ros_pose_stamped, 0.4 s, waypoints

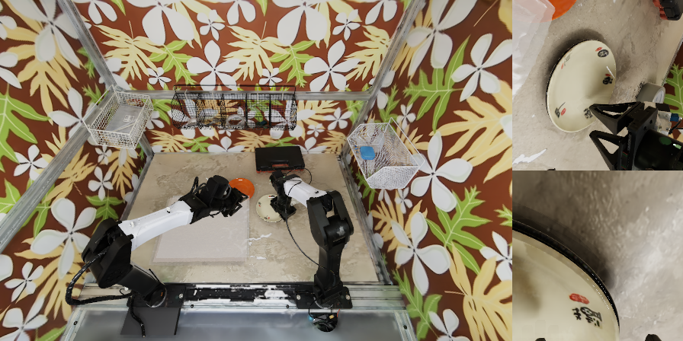R 321 -171 40, -3 2 -100, -81 -59 2, 55. L 319 -2 165, 43 -61 -67, 39 -54 75, 46. Camera -114 -62 906, 63 1 -78, 1 -100 0
right_pose: {position: {x: 0.3208, y: -0.1714, z: 0.0402}, orientation: {x: -0.892, y: 0.453, z: 0.019, w: 0.001}}
right_gripper: {position: 0.0548}
left_pose: {position: {x: 0.3186, y: -0.0016, z: 0.1647}, orientation: {x: 0.868, y: 0.282, z: 0.122, w: 0.390}}
left_gripper: {position: 0.0458}

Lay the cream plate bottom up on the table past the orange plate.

right_pose: {position: {x: 0.3228, y: -0.1750, z: 0.0213}, orientation: {x: -0.890, y: 0.456, z: 0.017, w: -0.017}}
right_gripper: {position: 0.0550}
left_pose: {position: {x: 0.3181, y: -0.0023, z: 0.1644}, orientation: {x: 0.867, y: 0.282, z: 0.118, w: 0.393}}
left_gripper: {position: 0.0464}
